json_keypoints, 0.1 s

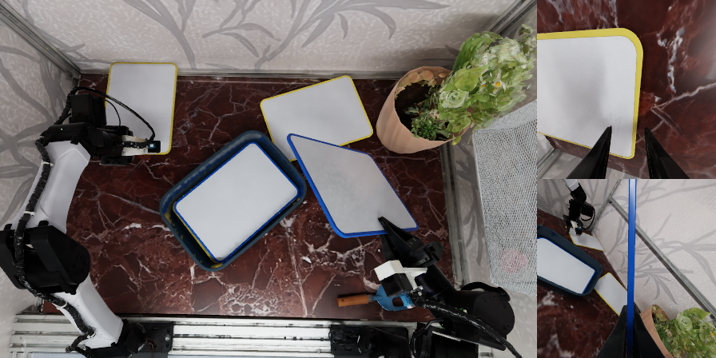R 281 -247 291, 81 57 -9, 47 -56 68, 5. L 497 359 32, 21 0 -98, -98 0 -21, 38. Camera 252 -37 828, 20 0 -98, 2 -100 0
{"right": {"points": [183.5, -315.6, 302.3, 275.3, -239.8, 282.5, 287.3, -254.1, 299.7]}, "left": {"points": [472.2, 359.7, 149.7, 469.2, 359.3, 26.3, 525.8, 359.3, 38.5]}}

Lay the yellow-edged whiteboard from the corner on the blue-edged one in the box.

{"right": {"points": [183.5, -315.5, 302.2, 276.5, -241.2, 284.2, 286.0, -252.5, 297.7]}, "left": {"points": [475.5, 357.7, 127.1, 467.4, 357.2, 3.8, 525.4, 357.2, 14.0]}}
